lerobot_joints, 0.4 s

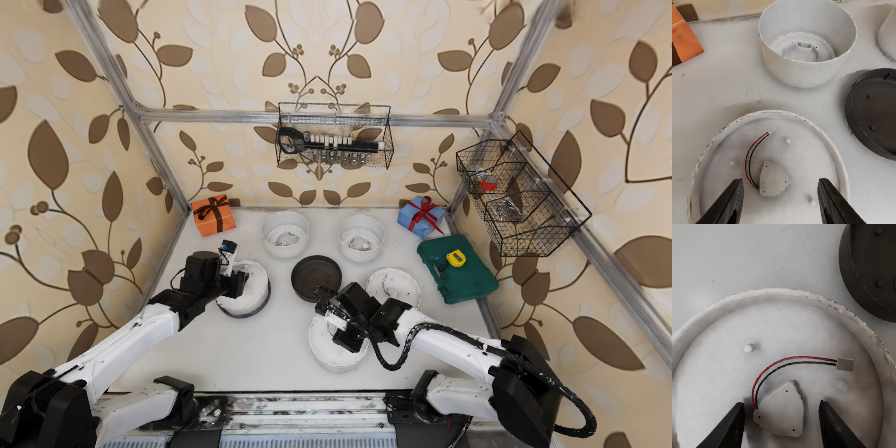R joints 48 69 39 -34 -6 -15, 170 -91 90, 21 39 -89, 90 -44 2, 53. L joints -17 65 37 -13 -1 -1, 323 212 146, 72 -19 -67, -26 -96 0, 54. Camera -117 -52 863, 66 -3 -75, -3 -100 2
{"right_j1.pos": 47.7, "right_j2.pos": 69.2, "right_j3.pos": 39.2, "right_j4.pos": -34.3, "right_j5.pos": -5.8, "right_j6.pos": -14.7, "right_grip.pos": 57, "left_j1.pos": -16.6, "left_j2.pos": 65.3, "left_j3.pos": 37.0, "left_j4.pos": -13.2, "left_j5.pos": -1.3, "left_j6.pos": -0.7, "left_grip.pos": 58}

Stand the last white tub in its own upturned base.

{"right_j1.pos": 47.4, "right_j2.pos": 69.2, "right_j3.pos": 39.0, "right_j4.pos": -34.2, "right_j5.pos": -6.5, "right_j6.pos": -15.3, "right_grip.pos": 58, "left_j1.pos": -16.6, "left_j2.pos": 65.3, "left_j3.pos": 37.0, "left_j4.pos": -13.2, "left_j5.pos": -1.3, "left_j6.pos": -0.7, "left_grip.pos": 57}
